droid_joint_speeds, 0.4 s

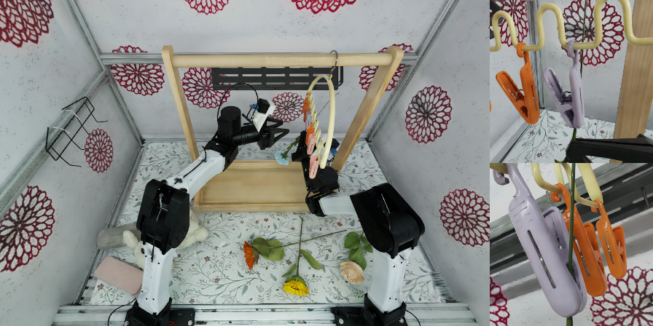R joints 20 118 57 84 12 20, 508 -152 268, 91 12 40, 29 -87 -39, 1. L joints -25 124 105 17 47 0, 493 -67 316, 29 -96 -1, -96 -30 1, 42. Camera -59 59 798, 64 -1 -77, -1 -100 0

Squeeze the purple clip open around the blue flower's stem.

[0.00, 0.00, 0.00, 0.00, 0.00, 0.00, 1.00, 0.00, -0.01, -0.01, 0.00, 0.00, 0.00, 0.53]
